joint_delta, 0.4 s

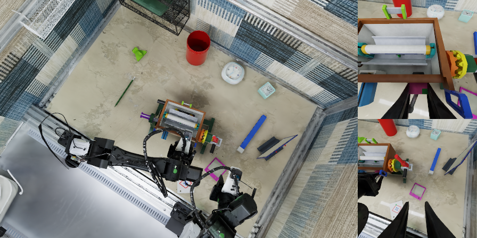R joints -17 46 54 -62 -24 -24, 215 -299 220, 62 23 -75, 28 -96 -6, 32. L joints -71 130 112 -65 -45 -81, 264 -98 114, 69 15 -70, 22 -98 0, 30. Camera 163 -126 1189, 16 9 -98, 53 -85 0

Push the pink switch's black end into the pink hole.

R500500500500500500499 L500499497503500504513
